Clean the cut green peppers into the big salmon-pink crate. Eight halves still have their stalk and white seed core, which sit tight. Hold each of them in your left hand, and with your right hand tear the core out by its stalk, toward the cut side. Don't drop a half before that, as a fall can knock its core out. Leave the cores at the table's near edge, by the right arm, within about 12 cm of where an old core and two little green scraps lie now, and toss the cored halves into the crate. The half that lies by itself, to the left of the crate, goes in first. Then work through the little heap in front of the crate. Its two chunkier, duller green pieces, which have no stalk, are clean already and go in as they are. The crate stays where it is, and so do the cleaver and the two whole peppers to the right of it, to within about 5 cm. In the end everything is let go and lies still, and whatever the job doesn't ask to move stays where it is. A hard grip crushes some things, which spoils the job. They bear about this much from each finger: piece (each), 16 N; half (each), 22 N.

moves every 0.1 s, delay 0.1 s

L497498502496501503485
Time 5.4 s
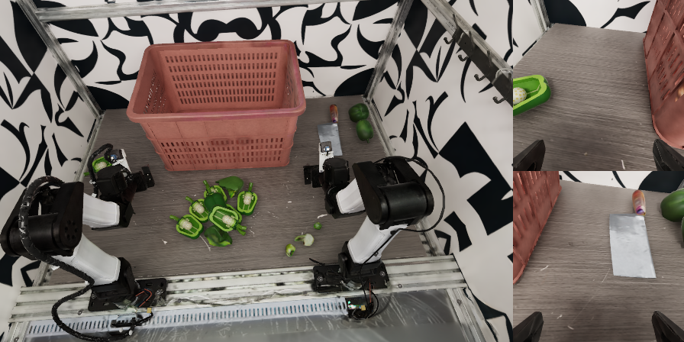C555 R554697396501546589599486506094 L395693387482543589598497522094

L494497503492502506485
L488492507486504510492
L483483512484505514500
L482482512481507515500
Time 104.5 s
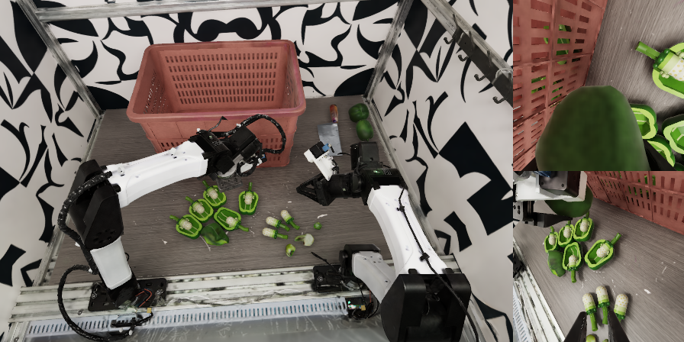C555 R527667352425559530560541569019 L475669372491586551535551421068

L489429497513489490500
L487430496512488490500
L488421496513487488500
L487413498514487485500
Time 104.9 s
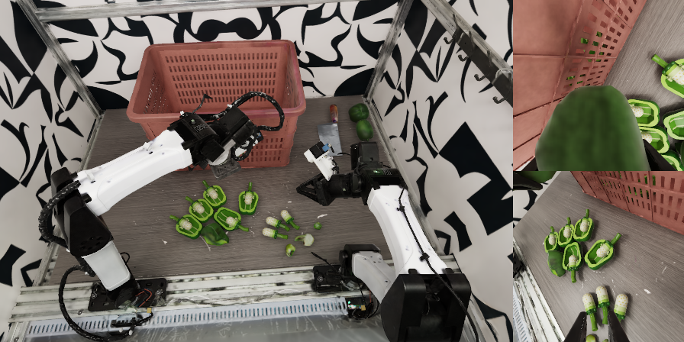C555 R527667352425559530560541569019 L475650372494581558547553429068

L483412499515486485500
L480418509515485483500
L479427518515484482500
L481450531513484483500
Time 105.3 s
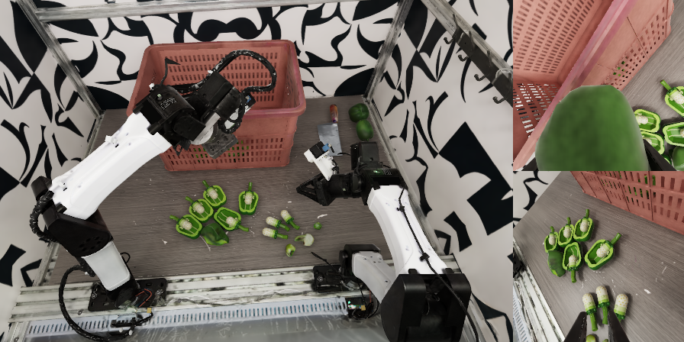C555 R527667352425559530560541569019 L473624373503573568564551442068

L482469541511485485500
L486481542509487487500
L494486544510490486500
L498485547512492483500
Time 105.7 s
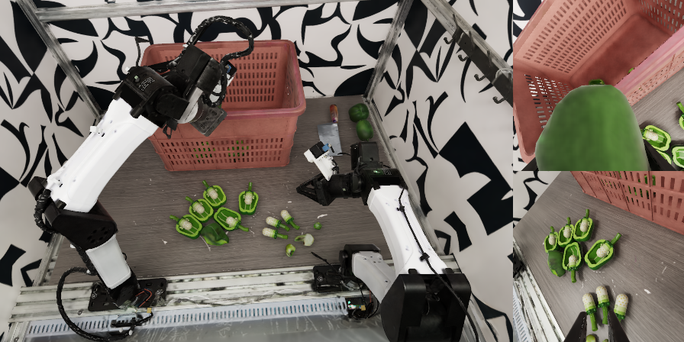C555 R527667352425559530560541569019 L467620383499570572574548453068

L499486550513493482500
L500488539512495485500
L502492540511496486500
L503494542511497486500
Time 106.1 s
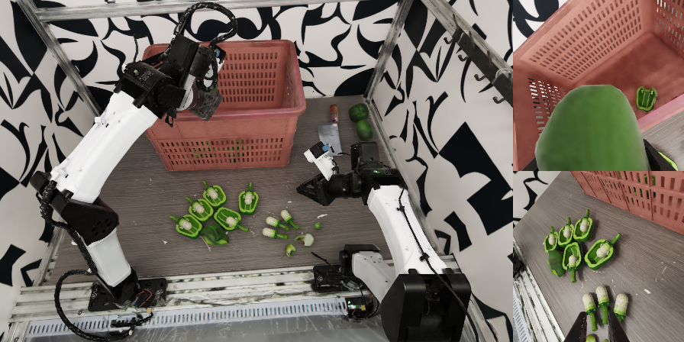C555 R527667352425559530560541569019 L464621394501566575582542462068

L502495546512496485500
L500494541511496487500
L502492536511497488500
L504488532511498488500
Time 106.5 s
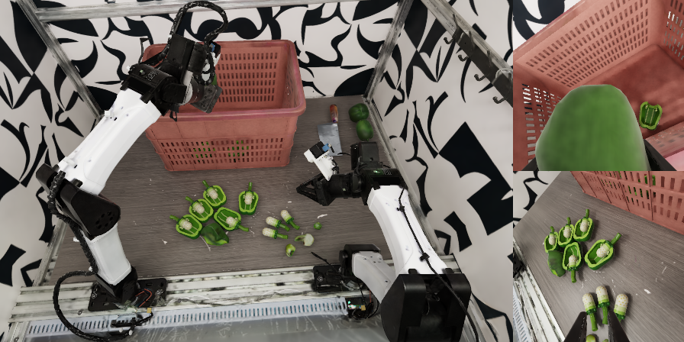C555 R527667352425559530560541569019 L463625406504563578587536466068

L502488529511497489500
L500488527510497490500
L500489523509497491500
L500488520509498492500
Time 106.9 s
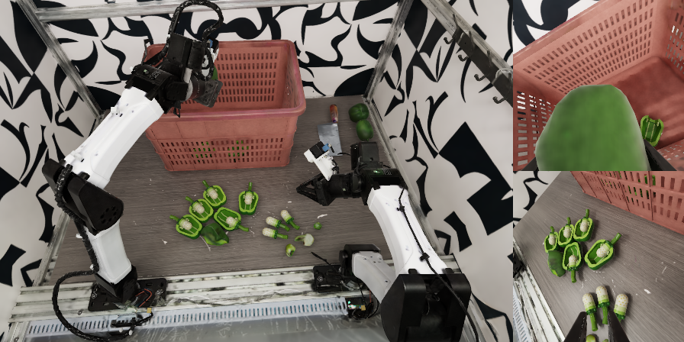C555 R527667352425559530560541569019 L463626412506560580589532468068

L500487518509498492500
L499487517508498493500
L499487517508497493500
L499488518508497493500
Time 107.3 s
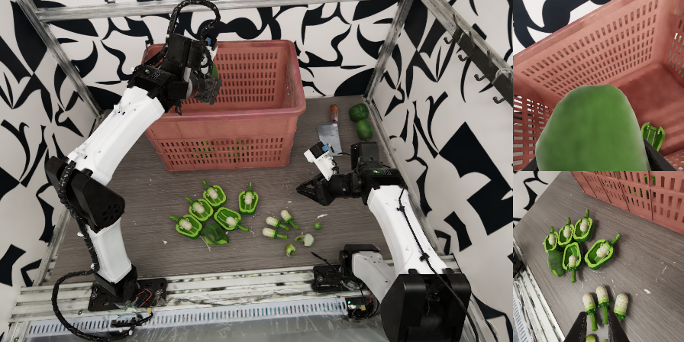C555 R527667352425559530560541569019 L462627415507559581590530470068

L499485515509497494500
L499482512509498494525
L499481509509498495525
L498482507508498495515
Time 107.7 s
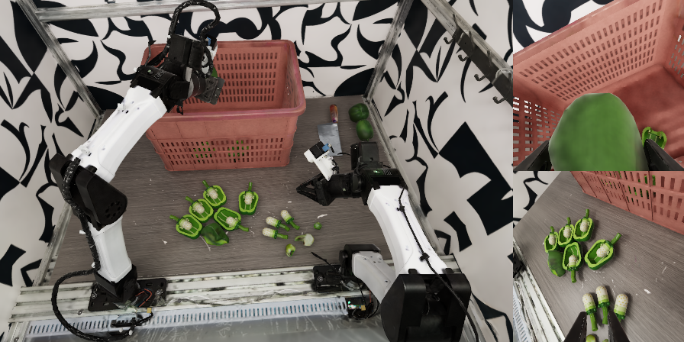C555 R527667352425559530560541569019 L463628418508558581591529471092

L498484506507498496500
L497485506506498496500
L497486505506498497500
L498488503505499497500
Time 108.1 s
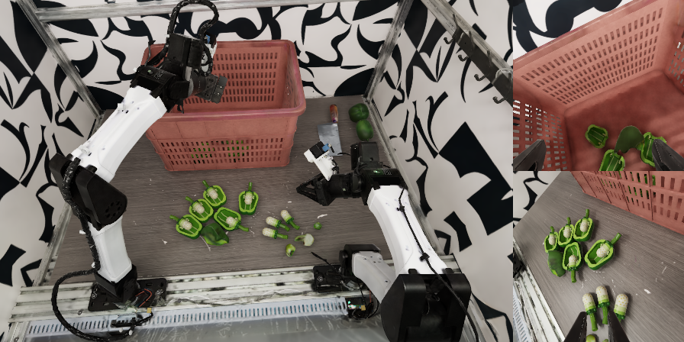C555 R527667352425559530560541569019 L462626419508555583592528473092

L499491501503499498500
L499491498
L499490498
L499491497
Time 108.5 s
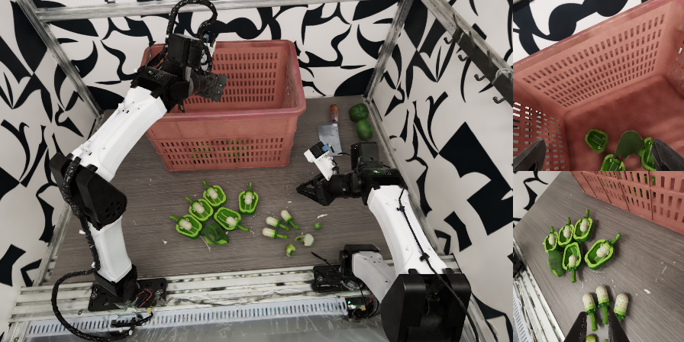C555 R527667352425559530560541569019 L463626420508554584592527473092

L499491497
L499491498
L499492498
L499493498
L499496498
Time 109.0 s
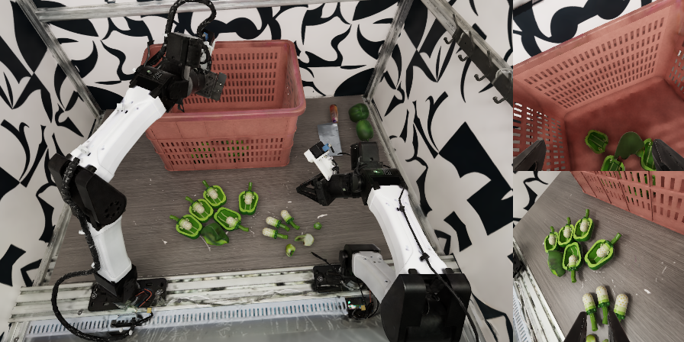C555 R527667352425559530560541569019 L462625420509553584593527474092

L499498499
hold
L500503500
L500504500
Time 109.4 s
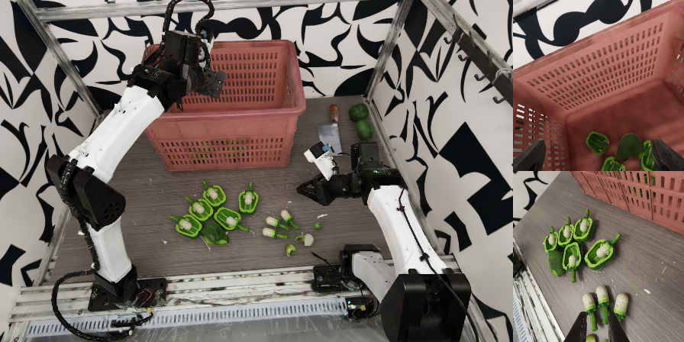C555 R527667352425559530560541569019 L462623419509552585593527474092

L500504500
L500503500
L500503500
L500503500
L500503500
L500502500
L500502500
L500502500
L500502500
L500502500
L500502500
L504504488499501499491
L508505475498501498491
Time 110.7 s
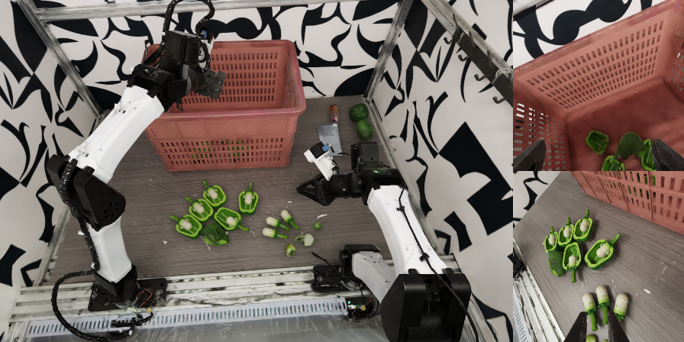C555 R527667352425559530560541569019 L462624419509553585593527474091

L511505463497501496495
L516499456498501494500
L517498454498500493500
L515502456496499494500
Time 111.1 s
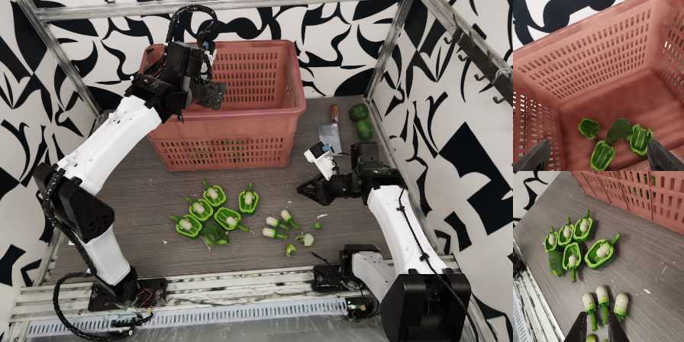C555 R527667352425559530560541569019 L466625406512555583593523471084

L513509457495499494500
L512514458494499495500
L511520458493498496500
L512520459493498496500
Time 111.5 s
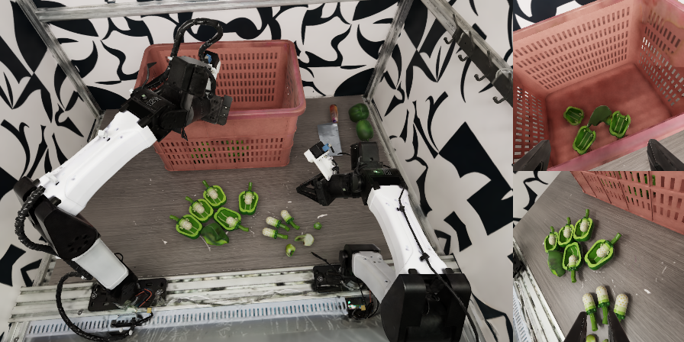C555 R527667352425559530560541569019 L471626392516557580594516470084

L512522460493498495500
L511528462493497496500
L510531464493496497500
L510533466493495498500
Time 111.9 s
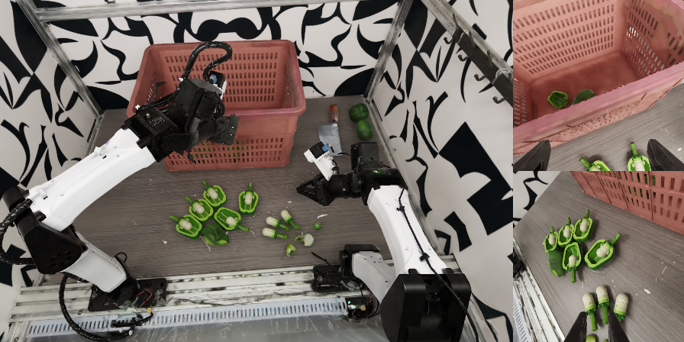C555 R527667352425559530560541569019 L476633380519561577595509469084

L510537470493494498500
L508540473493493499500
L507541475493492499500
L507541478494492499500
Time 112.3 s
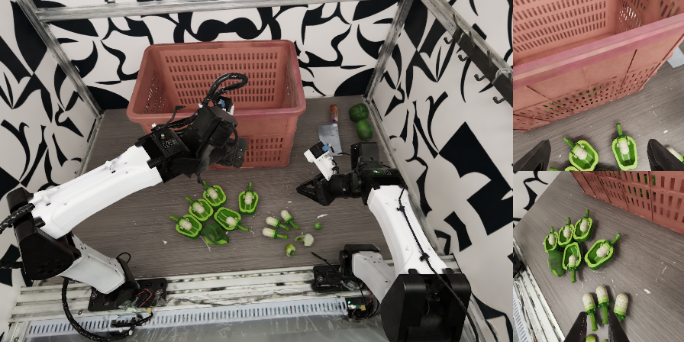C555 R527667352425559530560541569019 L480644370517566573596506472084

L507542481495492499500
L507545483495493499500
L508547485496493499500
L509548486496493500500
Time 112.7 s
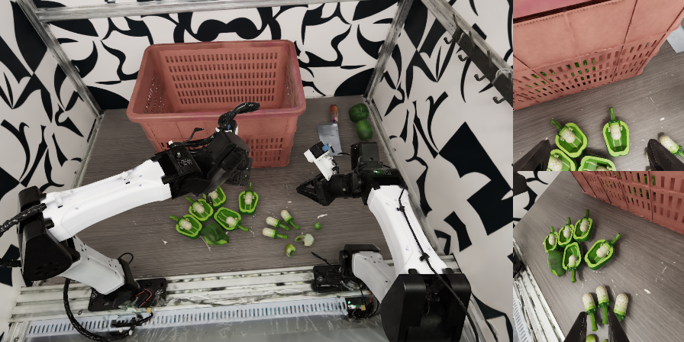C555 R527667352425559530560541569019 L482654364515569570597503476084

L511550486495493500500
L511553487495493501500
L510555486495493502500
L508555485495493502500
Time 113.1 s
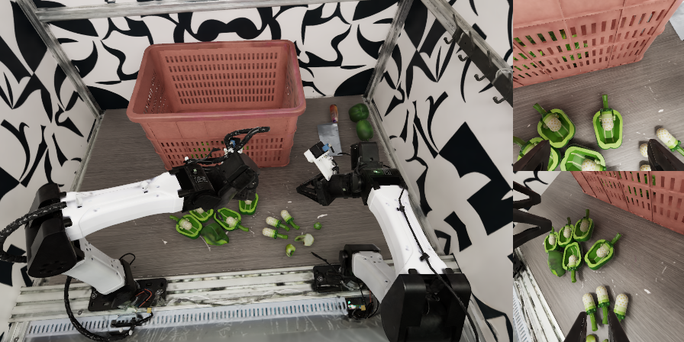C555 R527667352425559530560541569019 L486668358513573567598500481084

L508554486495493502500
L507555488495493502500
L506553490495493502500
L503542492496495503500
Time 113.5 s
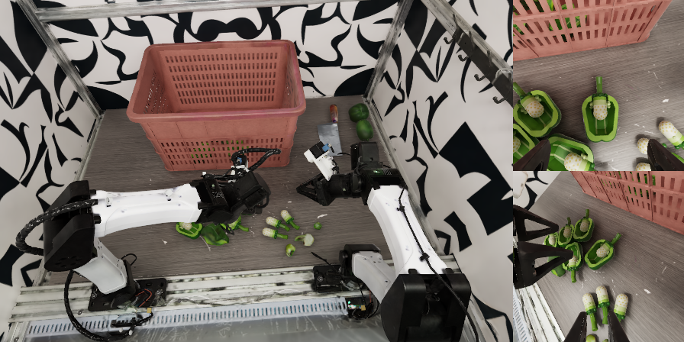C555 R527667352425559530560541569019 L489680355511576565599498486084

L501536499497497503500
L500532504498498503500
L499533506498499504500
L498534505498499505500
